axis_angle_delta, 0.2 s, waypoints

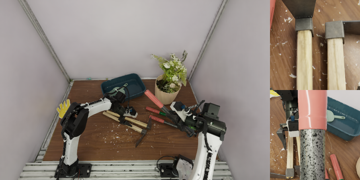R 202 -236 307, 58 71 -40, 80 -58 14, 22. L 291 -45 66, -27 -71 -65, -91 41 -7, 83. Camera -127 -70 883, 65 1 -76, 0 -100 -1

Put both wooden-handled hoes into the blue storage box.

right gripper: 0.0
left position: -0.4 0.0 -1.4; rotation: 0.82 0.51 -0.27 1.0; gripper: 8.4
